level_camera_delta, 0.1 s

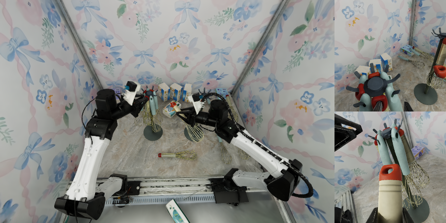R 78 554 410, -89 20 40, 45 37 81, 26. L -96 484 436, 66 22 72, 74 2 -68, 26. Camera 913, 2 80 60, 100 -3 0

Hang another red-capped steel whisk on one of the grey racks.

R478463508508501506474 L500500500500500500501
